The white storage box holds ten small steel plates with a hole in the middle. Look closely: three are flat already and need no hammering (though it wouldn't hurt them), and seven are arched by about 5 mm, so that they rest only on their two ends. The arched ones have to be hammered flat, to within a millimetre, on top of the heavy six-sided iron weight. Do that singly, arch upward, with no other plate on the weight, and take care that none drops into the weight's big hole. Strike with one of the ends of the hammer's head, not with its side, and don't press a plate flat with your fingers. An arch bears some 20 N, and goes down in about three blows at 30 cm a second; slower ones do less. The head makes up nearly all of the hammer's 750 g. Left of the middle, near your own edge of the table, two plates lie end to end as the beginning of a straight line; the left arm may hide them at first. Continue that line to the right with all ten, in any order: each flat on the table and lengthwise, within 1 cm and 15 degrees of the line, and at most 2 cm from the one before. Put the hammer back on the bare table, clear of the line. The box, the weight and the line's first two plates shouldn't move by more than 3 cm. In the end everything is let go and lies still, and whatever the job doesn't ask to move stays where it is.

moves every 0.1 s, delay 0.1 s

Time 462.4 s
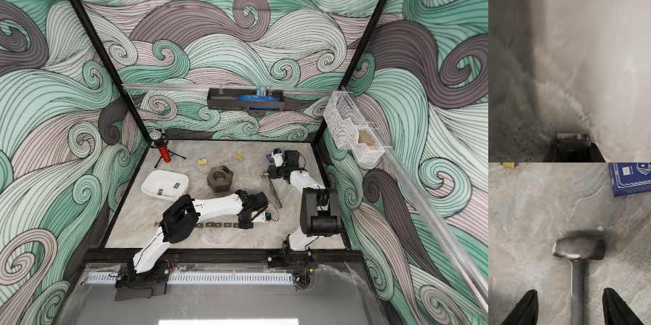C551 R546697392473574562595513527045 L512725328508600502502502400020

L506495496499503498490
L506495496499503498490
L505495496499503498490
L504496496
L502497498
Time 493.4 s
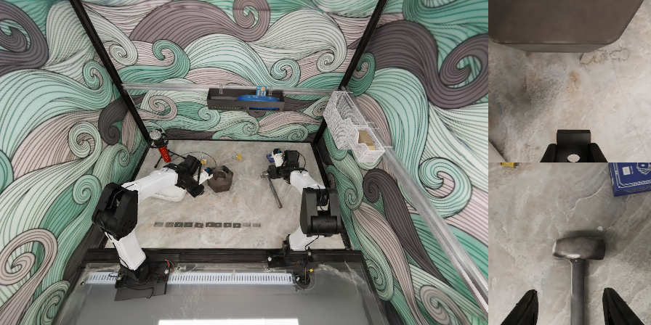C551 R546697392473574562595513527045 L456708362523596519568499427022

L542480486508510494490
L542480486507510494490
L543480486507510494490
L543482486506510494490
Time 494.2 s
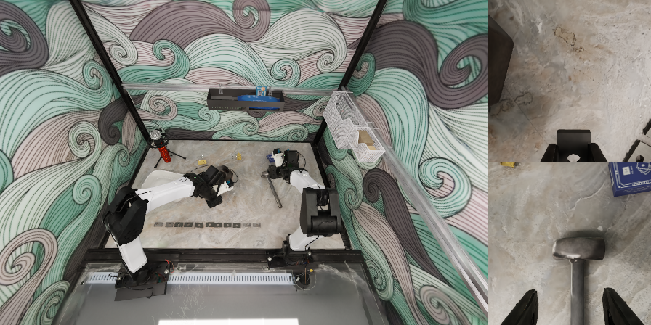C551 R546697392473574562595513527045 L481709349530594516548500412022

L547485490506510494490
L547484490506510494490
L546484490506510494490
L546484489505510495490
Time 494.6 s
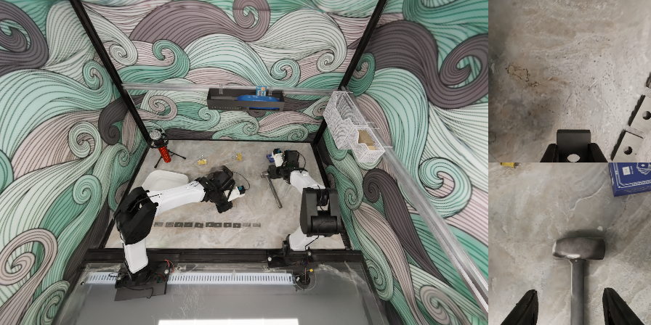C551 R546697392473574562595513527045 L494710343533593514537501407022

L546484489505510495490
L546485488505511495490
L544486486505511495490
L543486485505511495490
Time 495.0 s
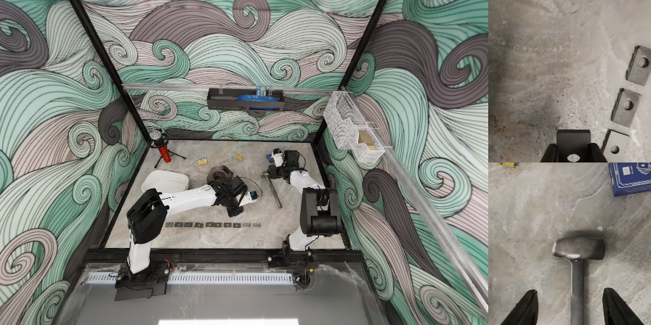C551 R546697392473574562595513527045 L507710338537592512527501404022

L544486485505512495490
L545485485505512495490
L544485485504513496490
L543485484504513496490
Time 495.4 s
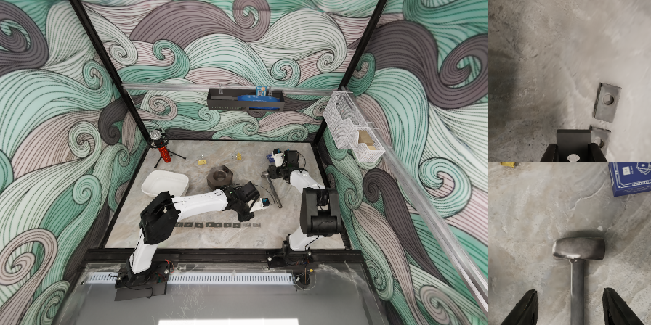C551 R546697392473574562595513527045 L521711333539591509516503401022

L542488483504513496490
L541491481503514496490
L532501484501511501490
L523507489499508504490
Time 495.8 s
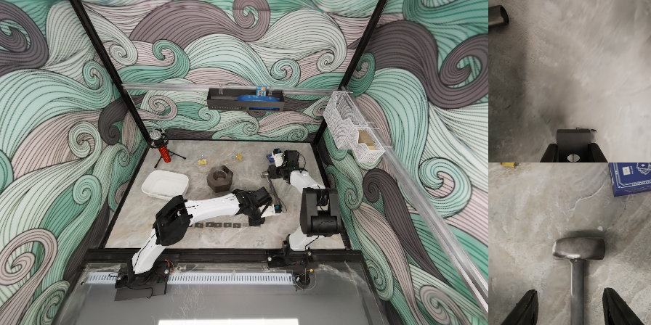C551 R546697392473574562595513527045 L533713328541591506504505400022

L513509492497505506490
L505507495497504506490
L502502495498503504490
L502498495499503503490
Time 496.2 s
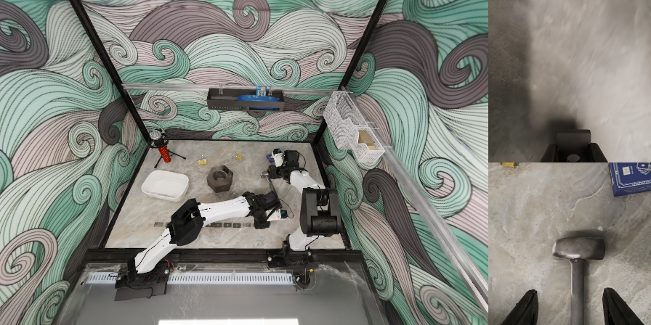C551 R546697392473574562595513527045 L535721327533594502501502400023

L503492496
L505491497500502500490
L505491497500502500490
L506493497
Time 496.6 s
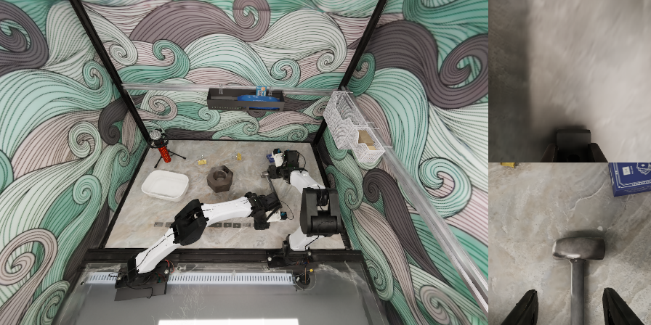C551 R546697392473574562595513527045 L535724327529596501501500400023

L505495497500502500490
L505495497
L505494497
L503494496
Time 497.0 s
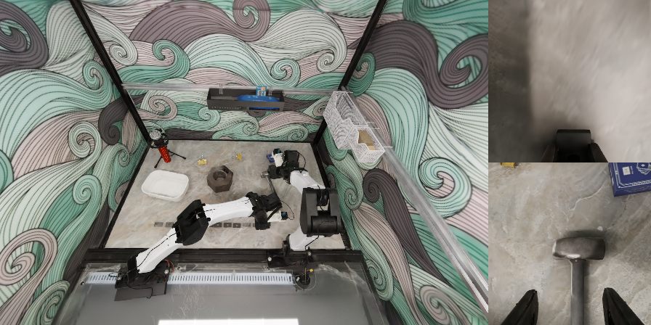C551 R546697392473574562595513527045 L536725327529596500501500400023

L502494496
L502494496
L502494496
L502494496
L502494496
L502494497
L502494498
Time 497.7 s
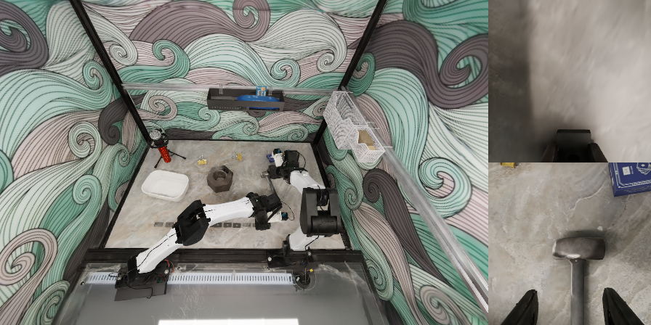C551 R546697392473574562595513527045 L536725326528596500500500400023

L502494501
L503494502
L503495502
L502496502
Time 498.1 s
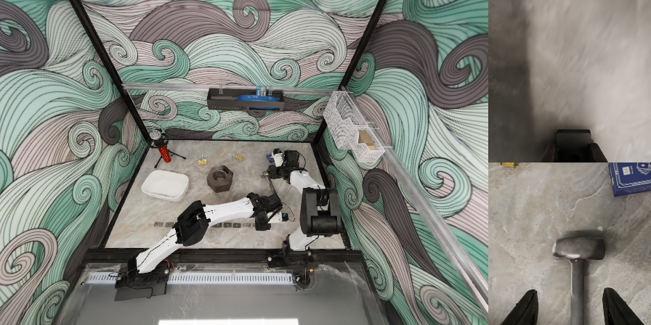C551 R546697392473574562595513527045 L536724326528596500499500400023

L501497501
L501497501
L501498501
L501498501
L501498501
L501498501
L500498501
hold
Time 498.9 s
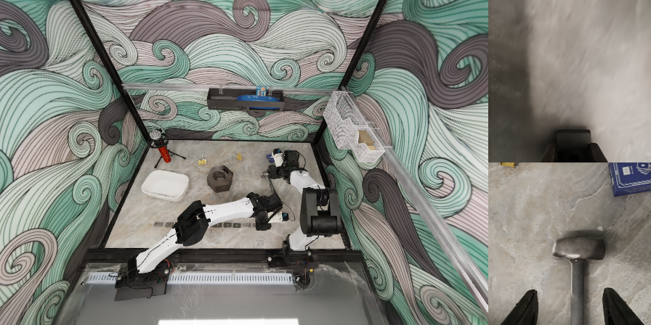C551 R546697392473574562595513527045 L536724326529596500499500400023

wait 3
L499499500500500500514
L499499500500500500513
L499499499500500500510
hold
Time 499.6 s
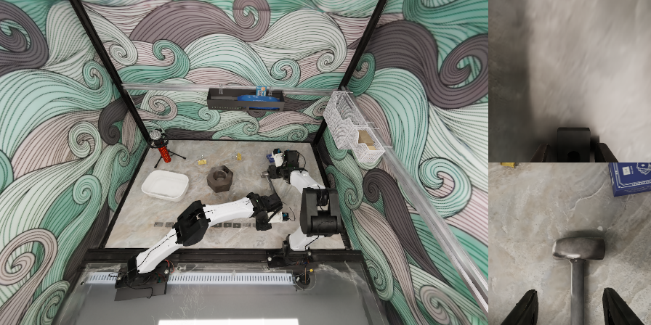C551 R546697392473574562595513527045 L537724326529596500499500400034

hold
L500497500
L500487501501500497500
L499477501502500495500
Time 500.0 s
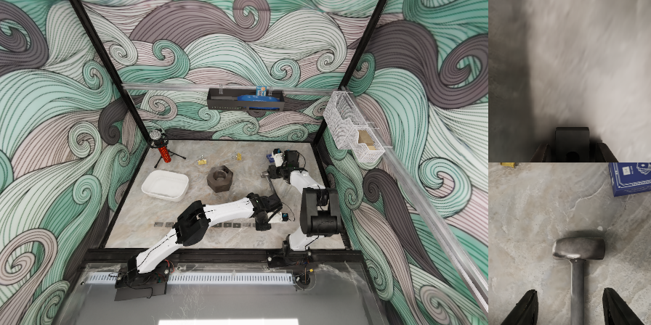C551 R546697392473574562595513527045 L536724326529596500499500400034

L493467501502500495500
L488462501502501495500
L480463502
L473468503500500500500
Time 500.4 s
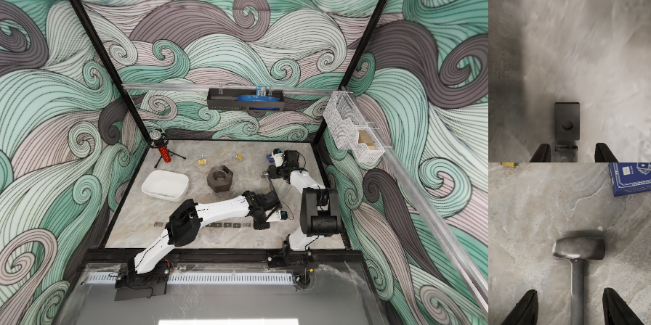C551 R546697392473574562595513527045 L532713324533594501498502400034

L469472505
L467474504499500503500
L464476501498500505500
L464475499498501505500
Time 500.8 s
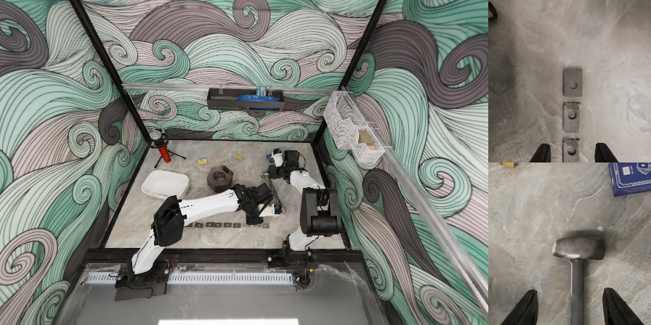C551 R546697392473574562595513527045 L524702326534594502499502400034

L463475498497501505500
L462475498497501505500
L472485498497500505500
L482496498498500504500
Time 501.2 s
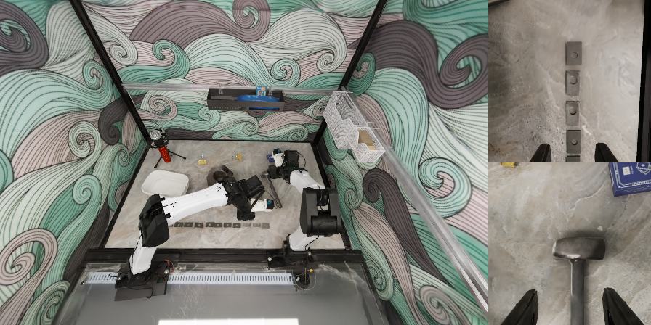C551 R546697392473574562595513527045 L514692327533594502499502400034

L490505497498501504500
L494509497498501504500
L496507498498501503500
L497506499498500503500
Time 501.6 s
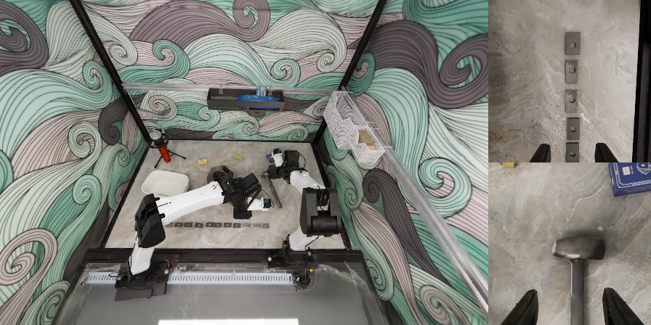C551 R546697392473574562595513527045 L513692326531595501499501400034

L497505500
L499505500
L500504501
L501504502
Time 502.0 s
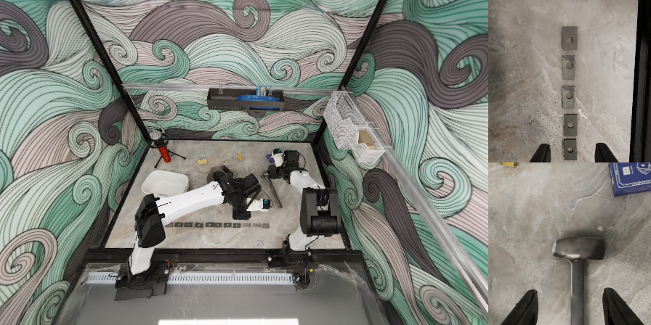C551 R546697392473574562595513527045 L512692326530595500498500400034

L502504502
L502503502
L502502502
hold
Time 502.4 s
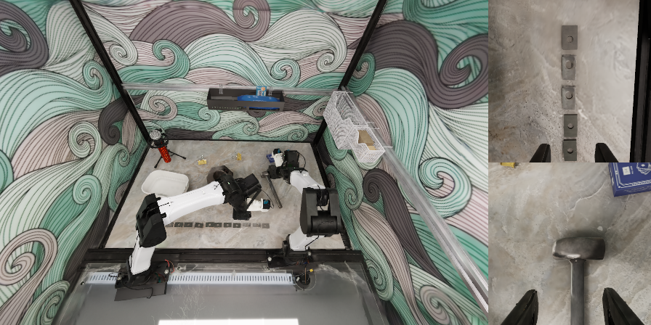C551 R546697392473574562595513527045 L512693326529596499499499400034

hold
hold
hold
hold
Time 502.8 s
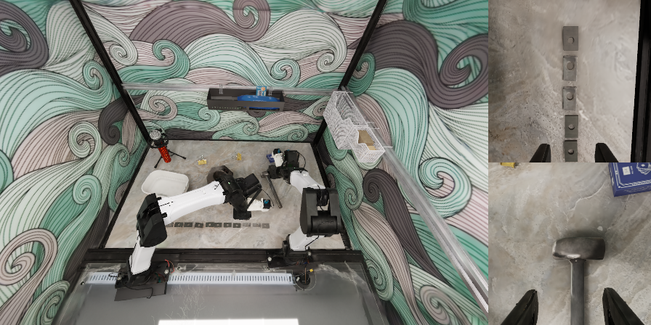C551 R546697392473574562595513527045 L512693326529596499499500400034

hold
hold
hold
hold
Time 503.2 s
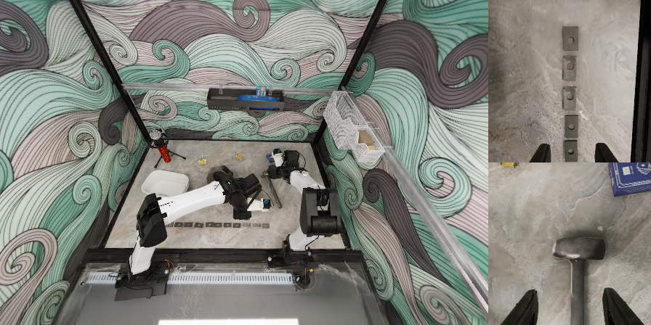C551 R546697392473574562595513527045 L512693326529596499499500400034

hold
hold
hold
hold
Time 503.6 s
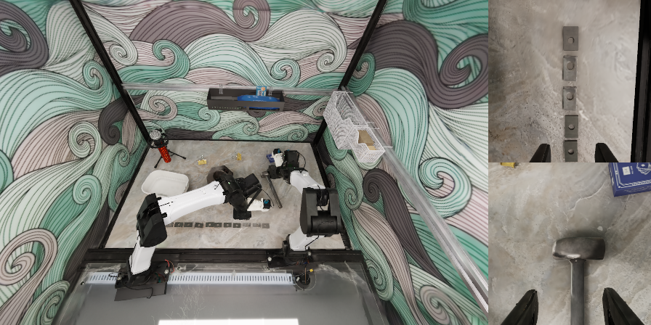C551 R546697392473574562595513527045 L512693326529596499499500400034

hold
hold
hold
hold
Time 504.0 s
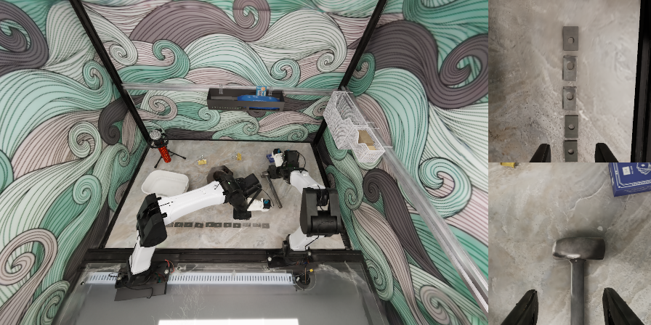C551 R546697392473574562595513527045 L512693326529596499499500400034

done
